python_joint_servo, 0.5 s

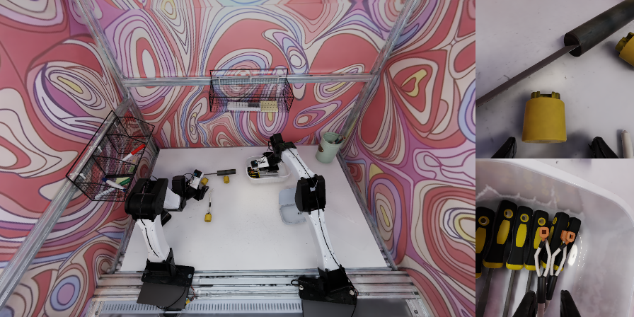R joints 18 153 143 -60 -23 -93, 541 -60 53, 20 46 -87, 86 33 38, 19. L joints 3 113 36 40 24 18, 425 257 14, 77 -37 -53, -44 -90 -2, 55. Camera -134 -10 897, 65 8 -75, 9 -100 -3
right.servo_j([0.320, 2.670, 2.504, -1.042, -0.395, -1.628])
right.gripper.move(0.019)
left.servo_j([0.057, 1.967, 0.636, 0.700, 0.423, 0.316])
left.gripper.move(0.055)

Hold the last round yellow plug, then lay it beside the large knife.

right.servo_j([0.308, 2.229, 1.920, -0.711, -0.534, -1.413])
right.gripper.move(0.020)
left.servo_j([-0.158, 1.313, 0.508, 0.011, -0.010, -0.034])
left.gripper.move(0.056)
